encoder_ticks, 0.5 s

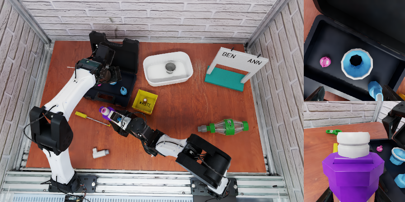R joints 57 114 50 47 -2 -9, 282 134 104, 50 81 -30, 87 -48 13, 46. L joints -17 121 104 -53 -9 -30, 474 182 104, 34 5 -94, 24 -97 4, 81. Camera 67 -30 911, 34 0 -94, 2 -100 1
2697,3340,2615,2579,2030,1947,46,1855,3428,3227,1440,1947,1703,81

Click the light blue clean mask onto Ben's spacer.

2688,3319,2597,2552,2071,1962,1,1841,3487,3289,1418,1912,1664,82
